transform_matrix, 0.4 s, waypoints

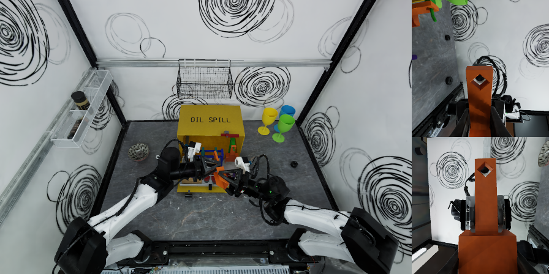R 202 -1 282, 28 94 17, 6 16 -99, 52. L 246 13 287, 23 -96 -14, -6 -16 98, 22. Camera -119 63 901, 64 -2 -77, -1 -100 1
right matrix: 0.957 0.055 0.285 0.202 -0.290 0.157 0.944 -0.001 0.007 -0.986 0.166 0.282; gripper: 0.052
left matrix: 0.970 -0.064 0.233 0.246 0.220 -0.164 -0.962 0.013 0.100 0.984 -0.145 0.287; gripper: 0.022

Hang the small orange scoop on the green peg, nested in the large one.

right matrix: 0.957 0.055 0.285 0.202 -0.290 0.156 0.944 -0.001 0.007 -0.986 0.165 0.282; gripper: 0.066
left gripper: 0.009
